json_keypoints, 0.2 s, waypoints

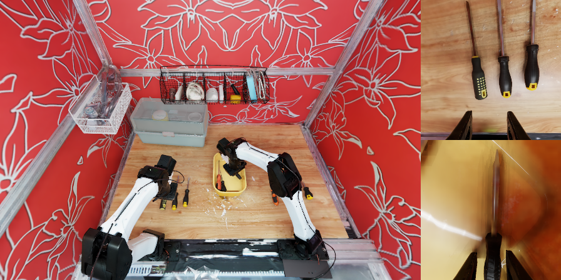R 369 -58 21, 10 -12 -99, 54 -83 16, 30. L 202 273 114, 17 7 -98, -12 -99 -9, 38. Camera -142 77 892, 65 0 -76, -1 -100 0
{"right": {"points": [357.3, -43.2, 139.2, 356.1, -37.0, 16.8, 382.8, -78.0, 24.5]}, "left": {"points": [181.2, 265.0, 232.1, 198.3, 244.6, 111.5, 205.1, 302.3, 116.8]}}

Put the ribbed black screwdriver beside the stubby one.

{"right": {"points": [357.4, -43.3, 139.2, 364.1, -49.3, 19.1, 374.9, -65.9, 22.2]}, "left": {"points": [181.8, 265.1, 232.1, 199.6, 254.2, 112.4, 204.5, 292.5, 115.9]}}
